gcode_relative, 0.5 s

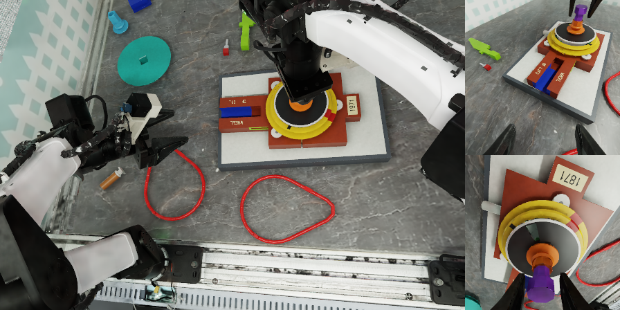R 312 14 134, 2 2 -100, -92 -38 -3, 36. L 254 259 110, 47 -74 -47, -85 -53 -2, 58. Camera -1 3 712, 31 21 -93, 7 -98 -20

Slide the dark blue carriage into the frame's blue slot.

T1 G91 G1 X-0.4 Y0.2 Z22.9 A3.5 B-3.5 C0.3 S36.9
T2 G91 G1 X0.0 Y0.0 Z0.0 A0.0 B0.0 C0.0 S58.6
